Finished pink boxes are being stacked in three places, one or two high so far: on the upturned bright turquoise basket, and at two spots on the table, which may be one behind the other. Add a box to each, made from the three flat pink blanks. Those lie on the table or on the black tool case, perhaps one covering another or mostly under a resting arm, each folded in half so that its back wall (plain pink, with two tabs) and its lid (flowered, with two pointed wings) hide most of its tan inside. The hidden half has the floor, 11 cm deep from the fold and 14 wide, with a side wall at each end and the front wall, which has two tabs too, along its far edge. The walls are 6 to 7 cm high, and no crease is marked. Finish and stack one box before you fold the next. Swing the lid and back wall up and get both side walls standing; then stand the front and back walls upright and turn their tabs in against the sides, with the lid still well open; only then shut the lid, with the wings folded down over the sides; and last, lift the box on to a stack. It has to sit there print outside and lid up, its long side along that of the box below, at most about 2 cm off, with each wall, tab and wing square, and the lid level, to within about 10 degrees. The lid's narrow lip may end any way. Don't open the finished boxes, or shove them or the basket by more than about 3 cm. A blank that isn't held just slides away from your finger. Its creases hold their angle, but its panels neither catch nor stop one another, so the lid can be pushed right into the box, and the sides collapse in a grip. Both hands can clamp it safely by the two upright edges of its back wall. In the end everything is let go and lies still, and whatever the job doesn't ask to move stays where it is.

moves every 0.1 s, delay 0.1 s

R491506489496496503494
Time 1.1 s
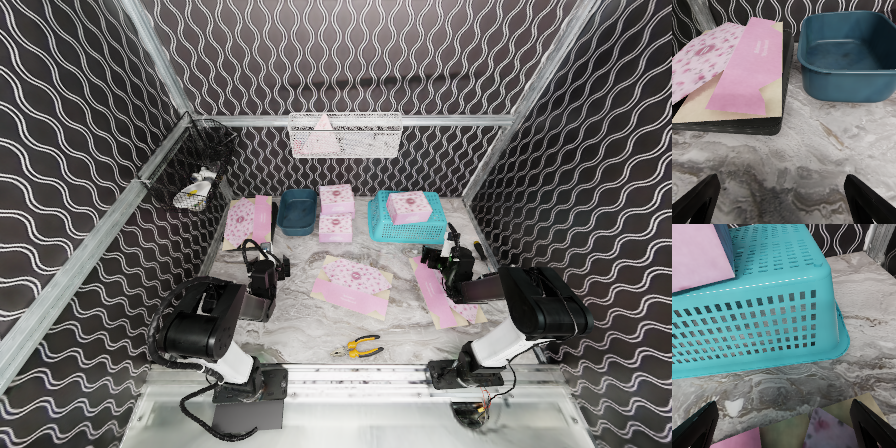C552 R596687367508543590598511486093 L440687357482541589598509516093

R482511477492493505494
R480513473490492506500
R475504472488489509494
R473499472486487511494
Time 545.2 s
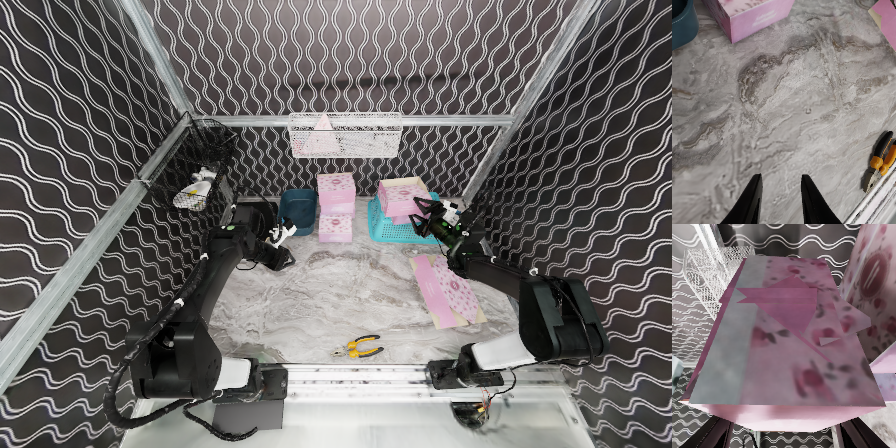C552 R565639380446502584501600498069 L465660337550583525577471443030

R516498521
R508497513
R507499511
R507500511
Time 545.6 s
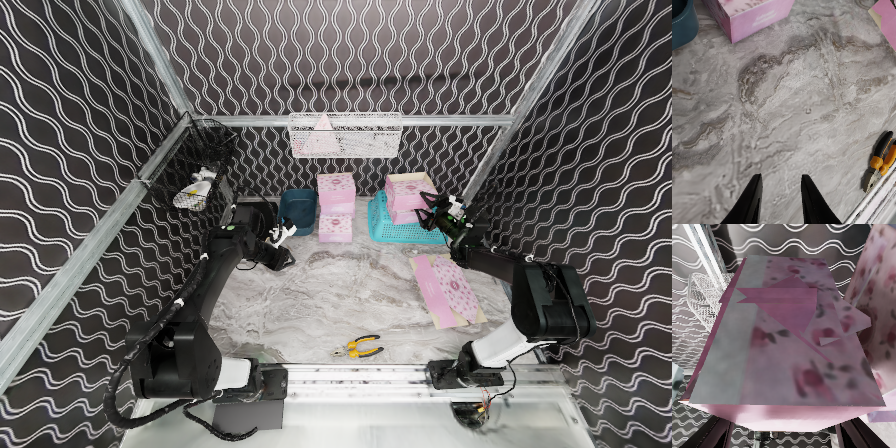C552 R571640387447502585501600499069 L465660337550583525577471443030

R506500509
R506501508
R504501506
R503502503
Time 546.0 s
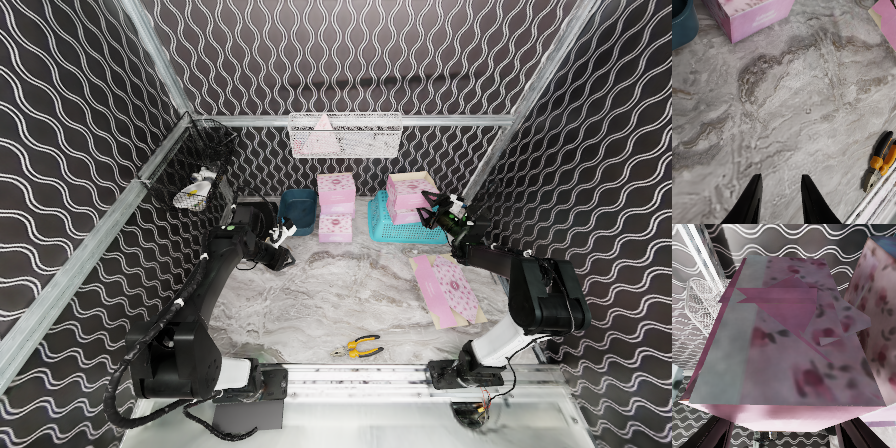C552 R573641389446501584501600499069 L465660337550583525577471443030

R502504500
R501502498
R500505497
R501510496
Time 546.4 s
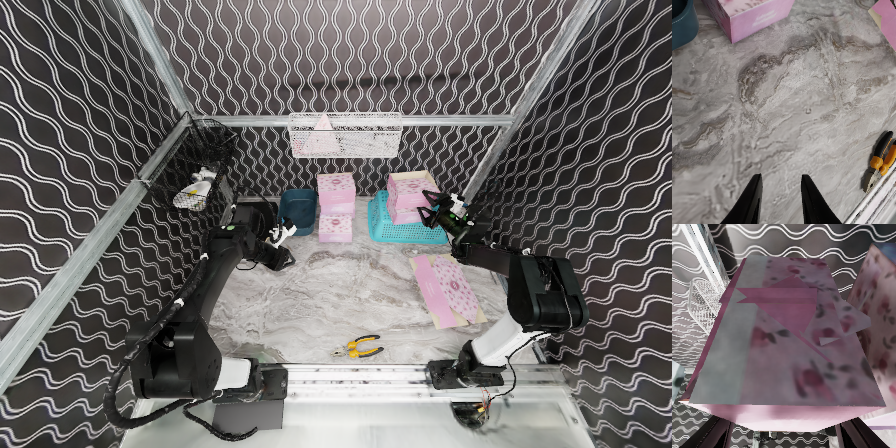C552 R574641389446500584501600501069 L465660337550583525577471443030

R501514494
R501516495
R501514496
R501511498
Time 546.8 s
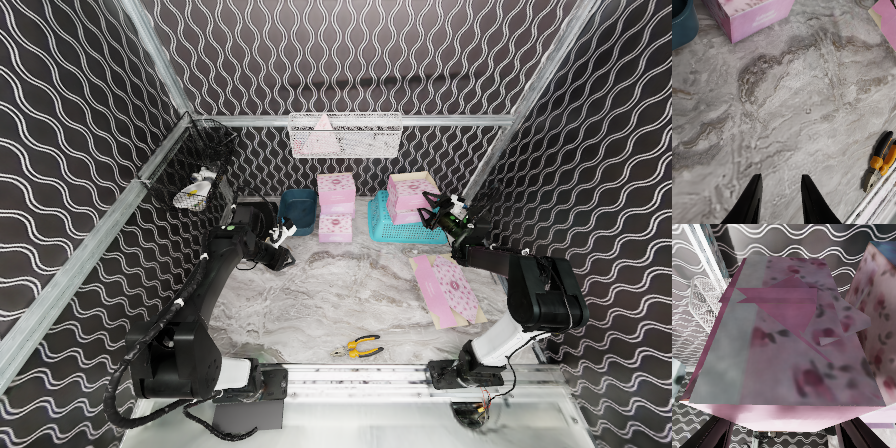C552 R574642388446499584501600502069 L465660337550583525577471443030

R501510498
R501510498
R500510498
R500510498
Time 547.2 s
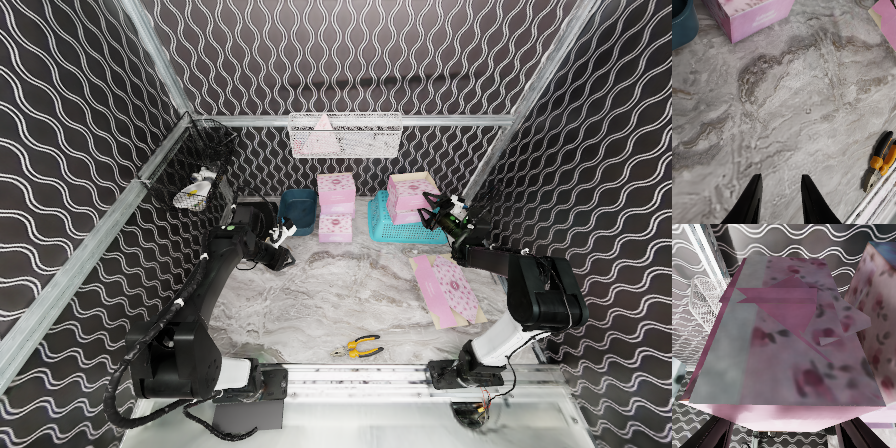C552 R574642388446499584501600502069 L465660337550583525577471443030

R500506499
R500503499
hold
hold
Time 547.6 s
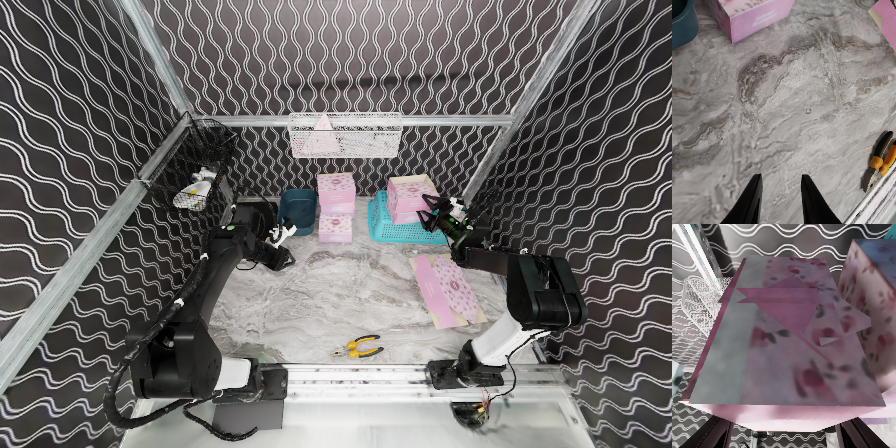C552 R574644388445501584501600500069 L465660337550583525577471443030

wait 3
R500500498
R501501497
R501503496
R501503495
R501501495
R500500495
